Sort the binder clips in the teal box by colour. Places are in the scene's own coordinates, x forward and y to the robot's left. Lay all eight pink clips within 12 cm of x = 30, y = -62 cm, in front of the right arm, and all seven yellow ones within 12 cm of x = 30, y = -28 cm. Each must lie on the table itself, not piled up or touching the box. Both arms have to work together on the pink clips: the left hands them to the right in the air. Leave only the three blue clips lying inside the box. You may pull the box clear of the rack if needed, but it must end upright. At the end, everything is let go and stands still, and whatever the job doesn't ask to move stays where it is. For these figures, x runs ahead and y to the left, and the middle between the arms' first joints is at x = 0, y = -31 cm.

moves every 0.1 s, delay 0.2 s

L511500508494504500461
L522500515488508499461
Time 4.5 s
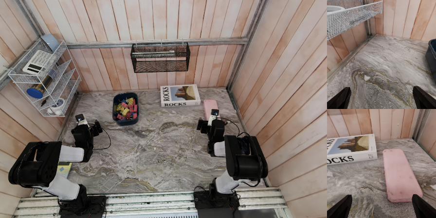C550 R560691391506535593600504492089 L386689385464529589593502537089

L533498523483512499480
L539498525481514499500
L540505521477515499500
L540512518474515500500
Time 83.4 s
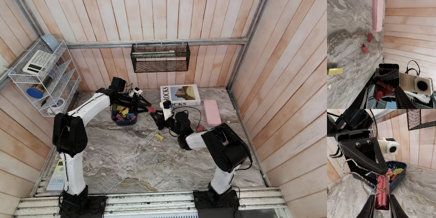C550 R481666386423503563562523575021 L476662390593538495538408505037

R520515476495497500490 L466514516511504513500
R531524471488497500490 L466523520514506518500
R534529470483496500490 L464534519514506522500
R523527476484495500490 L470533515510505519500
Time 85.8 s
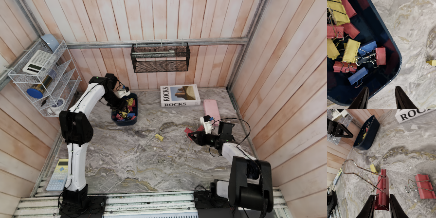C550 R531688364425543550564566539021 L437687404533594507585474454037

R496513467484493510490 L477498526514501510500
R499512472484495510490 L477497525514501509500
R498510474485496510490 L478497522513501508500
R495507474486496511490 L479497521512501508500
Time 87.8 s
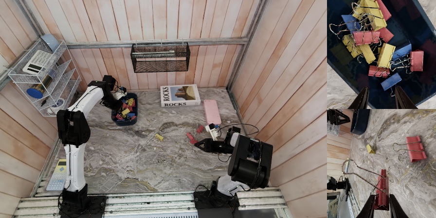C550 R538696353418548533556579524021 L425692412513597523585501448037

L501501499
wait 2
R500503500 L503505500502500504500
R500505501 L505509501504500508500
R500507501 L506512502507500511500
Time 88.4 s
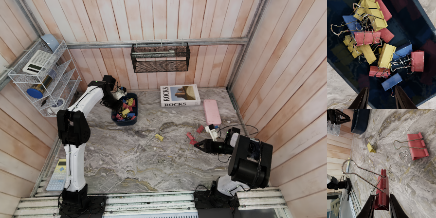C550 R537696352418547532555580523021 L425692412512597523585501448037

R501508502 L509510505510500513500
R502508502 L506508509509499509500
R502508503 L502506513508498505500
R502508503 L498503512506497502500
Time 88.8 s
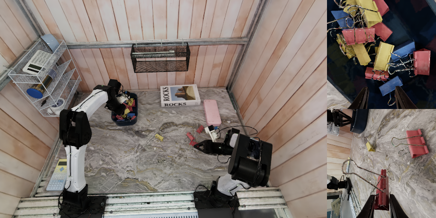C550 R537698351418547531555581522021 L428698410503597525583511446037

R502508503 L497503508503497501500
R502508503503500498490 L497503504
R502508504503500498490 L498503503
R502508504503500498490 L498503503
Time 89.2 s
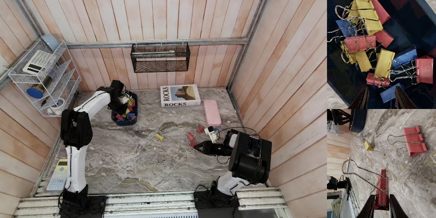C550 R537700351418547531555581522021 L429698413500595530582517446037

R502509504 L498503503
R502509504 L498507503
R502509503 L498511503
R502506504 L499512502
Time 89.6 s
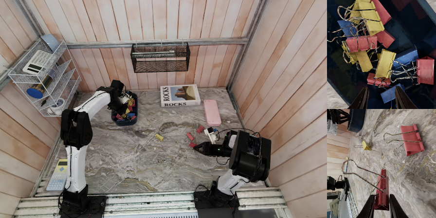C550 R537702351418547531555581522021 L428698413500595531583517447037

R502506504 L499515501
R502506504 L499518500
R502506503 L499519500
R501507502 L499521500497500501500
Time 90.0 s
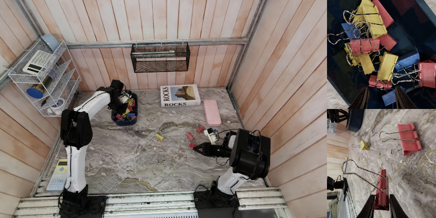C550 R537704351418547532555580523021 L428698415500594533584518448037

R502507503 L499524501497500501500
R502506503 L499524500496500501500
R502504503 L498522499496500501500
R502502503 L498519498496500501500
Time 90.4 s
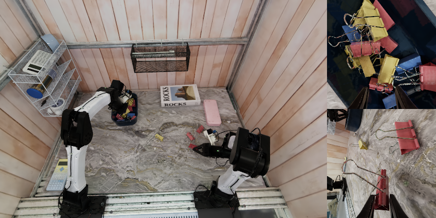C550 R537706351418547531555580522021 L429699416500594534584518448037

R502502503 L498516498497500501500
R501502502 L499515498497500501500
R501502502 L499515498497500501500
R501502502 L499514497497500501500
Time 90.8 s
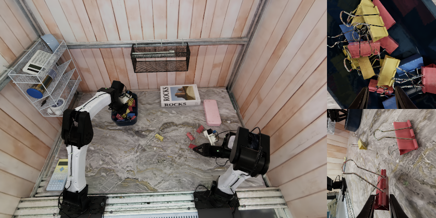C550 R537706351418547532555580523021 L428700416500594534584518448037

R501501502 L499510497
L499505498
hold
hold
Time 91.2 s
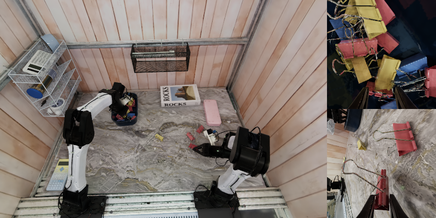C550 R537707352418547532556580524021 L428704415499595531583518448037

hold
R500500500499500500514 L500500500500500500472
R500500500499500500514 L500499500500500500472
R501500500499500500512 L500499499500500500485
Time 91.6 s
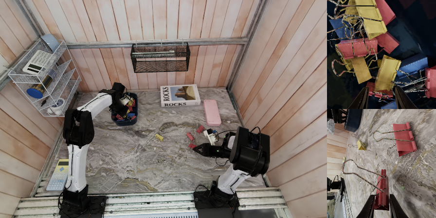C550 R537707352418547532556579524022 L428704415499595531584518448031

L500500499499500500490
L500500499499500500490
L500500499499500500490
R507486498 L499489495
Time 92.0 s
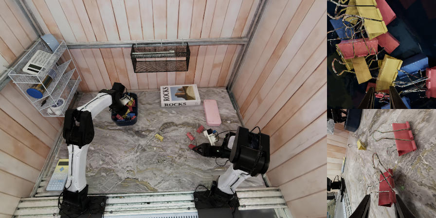C550 R537707352418547532556580524034 L428704415499595531584518448020

R514474496 L498479490
R517457499 L498462490
R514446500 L498445490
R508440502 L499428495
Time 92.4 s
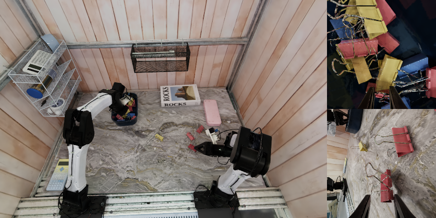C550 R540703353418547533556580522034 L428704415499595530583517448020

R504440503498498501500 L499418499504500499490
R500460498496498502500 L499436497503500499490
R497479493496499502500 L498462492
R495494489496499502500 L498486488
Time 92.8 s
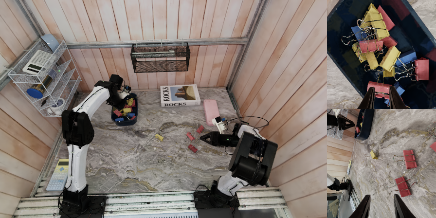C550 R545685358419547534557578526034 L428687416499595532584518448020

R496497492 L498491489
R498498494 L500490495
R499498495 L500489497
R499498496 L501489498
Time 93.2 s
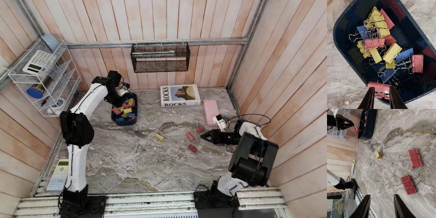C550 R545682357418547532555580523034 L428684414499596530584517448020

R499499497 L501488500
L501488501
R500502499 L501489501
R501502500 L501490502
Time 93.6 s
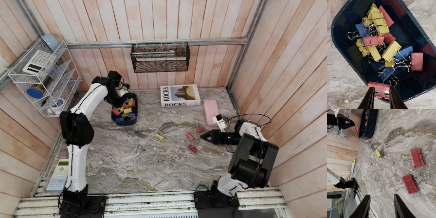C550 R544681356418547532555580525034 L427684413499596528584517448020

L501493501
L501498501
L500501501
L500502501
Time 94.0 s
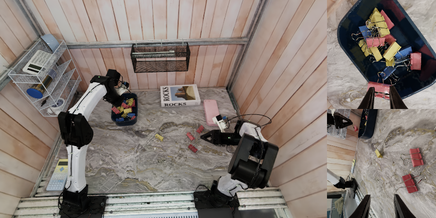C550 R544681355418547532555580524034 L427681413499595531584517448020

L500502501
L500502501
L500502501
L500502501
L500502501
L500502501
L501502501
L501502501
L500502501
L500502501
L500502501
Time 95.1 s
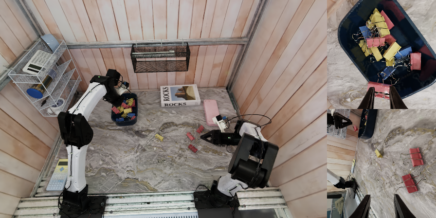C550 R544681355418547532555580524034 L427680413499595531584518448020

R485498504504496501540 L506498493500504495490
R471495508509493503540 L513495485500508489490
R468494509510493504527 L513494482500508488490
R464489512513493506508 L515486481501509486490
R463485517516493507500 L518482483503510484490
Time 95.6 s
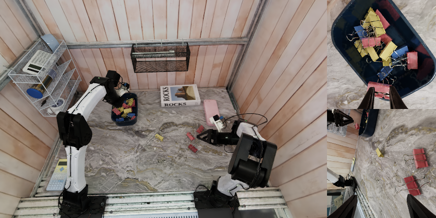C550 R540683356416546528554580528075 L429682411504596529583513445020

R461484517517492507500 L518485482502511484490
R459483518518492508500 L519487480501512483490
R459481520519492508500 L520487479501512482490
R461480520519492508500 L520488479501512483490
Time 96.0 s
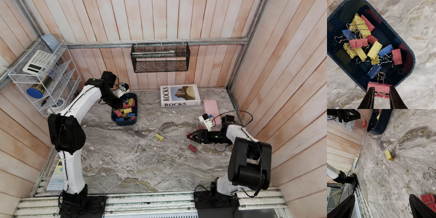C550 R528682358412540524547578541080 L433678405519594530579503439020

R460478521520491509500 L521486478501512482490
R459477521521491509500 L522485478502513481490
R459479520519491509500 L521486478501512482490
R458480519519490509500 L521486476501512482490
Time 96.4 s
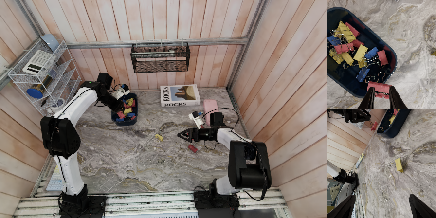C550 R515681361408532520538574555080 L437675400536589527572492432020

R458480519520490509500 L522485476501513481490
R459479517520490509500 L521486476501512482490
R458477517521489509500 L521485476501513481490
R457474518522489509500 L522484475501513480490
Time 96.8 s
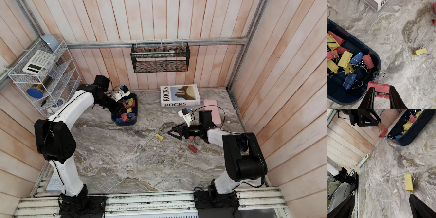C550 R502680365404524514527569568080 L442672394551583523563482425020

R458472519522490509500 L521485475501512481490
R457471518523489510500 L521484474501513481490
R457473516522489510500 L521483474501513481490
R459475514521490509500 L519484475501512481490
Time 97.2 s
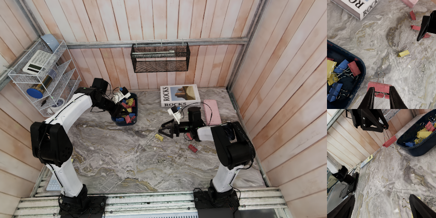C550 R489679369402517506515560578080 L447670388565574518552473419020

R471477509517493508500 L515487480501509485490
R476478507516494507500 L513488482501508486490
R478480507514494507500 L512488484501508487490
R477481506513494506500 L511489483500508488490
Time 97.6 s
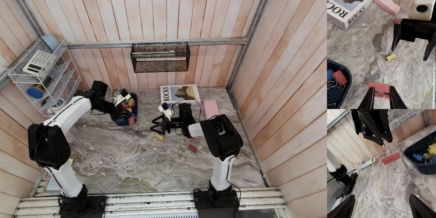C550 R479677373401511499504550587080 L452667383576564512541468415020

R478483504511494505500 L510490484500507489490
R482484503510495505500 L509491485500506491490
R484485503510496505500 L508491485500505491490
R486487502509496505500 L508491486500505492490
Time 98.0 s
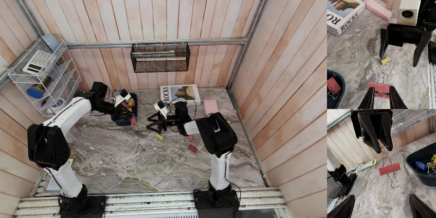C550 R473675375400508495499544590080 L454665381581558509535466413020

R486487502509496504500 L507492486500505492490
R486486502509496504500 L507492487500505492490
R487486502509496504500 L506494487499505493490
R490489500507497504500 L505494489499504494490
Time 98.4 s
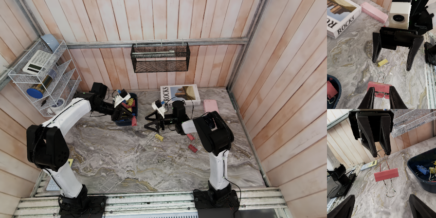C550 R470674376401507492496540591080 L455664379583555508531465412020

R492491499506498503500 L504495490499503495490
R494490499506498503500 L504495490499503495490
R494489499506498503500 L504496490499503496490
R494489499506498503500 L503496490499503496490
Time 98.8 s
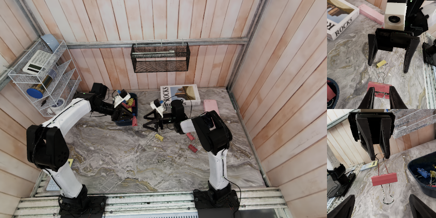C550 R469674376401506491494539592080 L455664379584553507529465411020

R494489499506499503500 L502496492499502496490
R495491500505499503500 L502497494499501497490
R497494500503499502500 L501499497
R499496501
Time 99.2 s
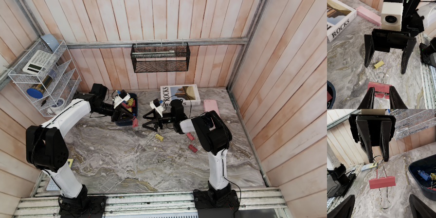C550 R468672376401505490492536593080 L456663377586551505527464411020

hold
hold
hold
hold
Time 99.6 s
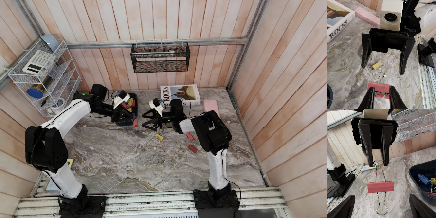C550 R467671376401504490491533594080 L456662376587549505526463411020

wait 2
R491503498
R484505496
R481506496
R482505498
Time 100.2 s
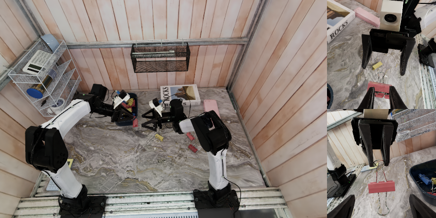C550 R466671376401504489491534594080 L456663377587549505526463411020

R486503502501503500500
R489502503501504500500
R490502503501503500500
R490502503501503500500
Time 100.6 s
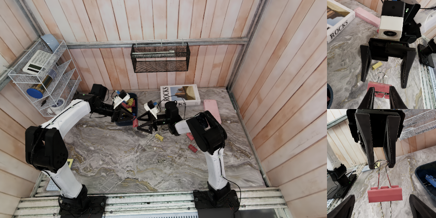C550 R461673373401504487489535593080 L456663377587549505526463411020

R490502503
R491502502
R493501502
R496501503
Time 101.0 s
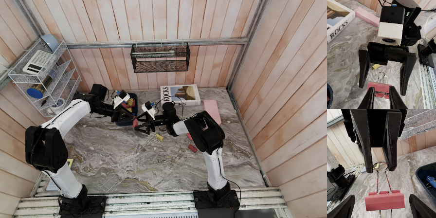C550 R458674373401504488490534593080 L456663377587549505526463411020

R498500504
R499500504
R499499504
R499499504
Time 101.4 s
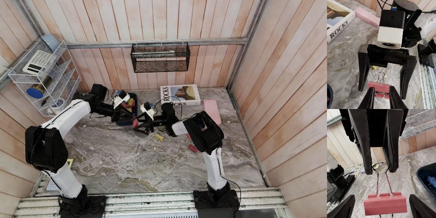C550 R457674372401504488490534593080 L456663377587549505526463411020

R499500503
R499500502501501500463
R500501500500500500463
R500500500500500500480
R500500499500500500493
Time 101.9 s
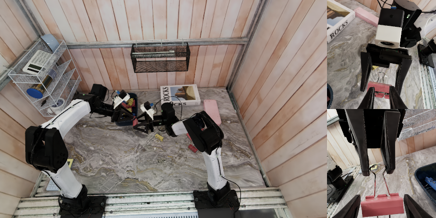C550 R456674373401504490492534594057 L456663377587549505526463411020

R500500500500500500493
R500500499500500500493
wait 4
L500500500500500501515
L500500500500500501515
L490497501500501501511
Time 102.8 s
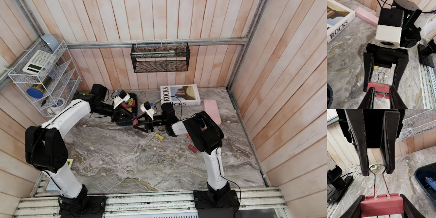C550 R456674373401504490492534594051 L456663377587549505526463411021

L481493503
R513507498501499498490 L478493505502503503500
R526514495502499495490 L477495506504505505500
R536517490504496488490 L484502503505509508500
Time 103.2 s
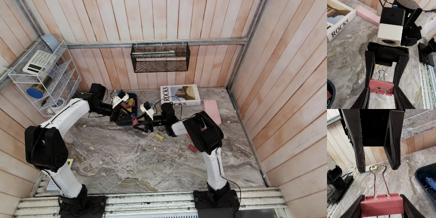C550 R456674373401504490492534594050 L453662377586551505527464411033

R543512488506495482504 L488508503505510510500
R544501485510492479500 L490513505506511512500
R544500480510490477490 L490516506507511513500
R545507477509489474490 L489517509507511514500
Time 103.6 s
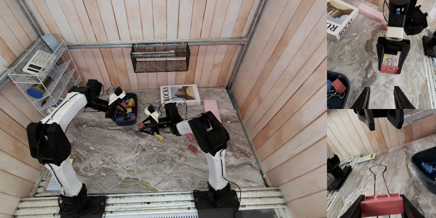C550 R465681372402517490495532595050 L448661381582557504524472407033

R550515473506489471504 L489518510507511514500
R554516470505490470500 L489520512507511514500
R556512468506490470490 L489521512507511514500
R555507467506489471490 L489521512507512514500
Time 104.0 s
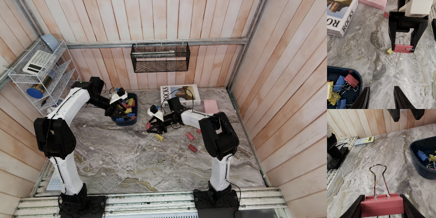C550 R475682371409540486494521598050 L445666386574567502518483403033

R552504470506489472504 L489519512507512514500
R551503473506490473500 L491517509507512514500
R551502474506491473490 L492516507507512514500
R551501474506492473490 L494516506507512514500
